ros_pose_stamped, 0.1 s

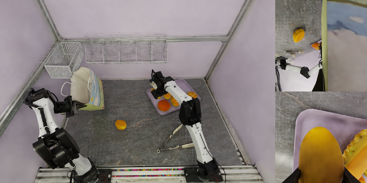R 533 -108 50, 33 4 -94, 48 -86 14, 60. L 304 352 254, 46 -66 -60, 88 23 42, 2. Camera -121 57 881, 64 -1 -77, -2 -100 0
right_pose: {position: {x: 0.5334, y: -0.1085, z: 0.0499}, orientation: {x: 0.951, y: 0.259, z: 0.167, w: 0.027}}
right_gripper: {position: 0.0600}
left_pose: {position: {x: 0.3044, y: 0.3516, z: 0.2539}, orientation: {x: 0.612, y: 0.651, z: -0.090, w: 0.439}}
left_gripper: {position: 0.0017}

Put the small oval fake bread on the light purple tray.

right_pose: {position: {x: 0.5519, y: -0.0983, z: 0.0523}, orientation: {x: 0.946, y: 0.248, z: 0.210, w: 0.004}}
right_gripper: {position: 0.0356}
left_pose: {position: {x: 0.3044, y: 0.3517, z: 0.2540}, orientation: {x: 0.612, y: 0.652, z: -0.090, w: 0.439}}
left_gripper: {position: 0.0000}
